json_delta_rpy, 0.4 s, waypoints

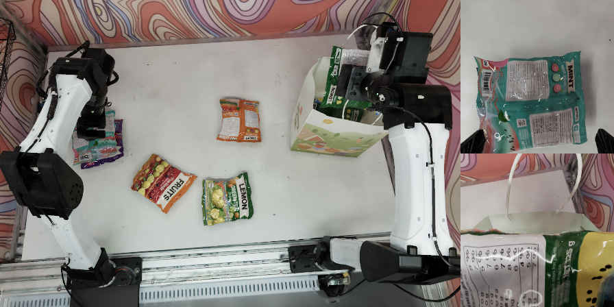R 377 -358 309, 64 -13 -76, -20 -98 0, 80. L 398 329 129, -3 46 -89, 99 12 3, 93. Camera 31 -43 890, 31 -2 -95, -7 -100 0

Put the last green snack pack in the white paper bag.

{"right": {"position": {"x": 5.0, "y": -0.1, "z": -86.3}, "rotation": {"roll": 3.3, "pitch": 15.4, "yaw": 0.3}, "grip": 0.84}, "left": {"position": {"x": -6.7, "y": -53.8, "z": 11.7}, "rotation": {"roll": 1.4, "pitch": 1.3, "yaw": -23.5}, "grip": 1.00}}
